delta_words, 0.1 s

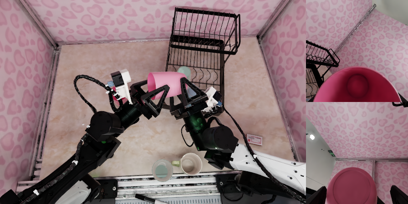R 73 508 257, -41 -26 87, -24 95 17, 90. L 17 483 251, 74 -28 61, 32 -66 -68, 77. Camera 860, -1 93 38, 100 1 0

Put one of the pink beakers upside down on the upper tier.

R left 1 up 12 away 6 tipaway 1 tipleft 1 open 1 L tipaway 0 close 41
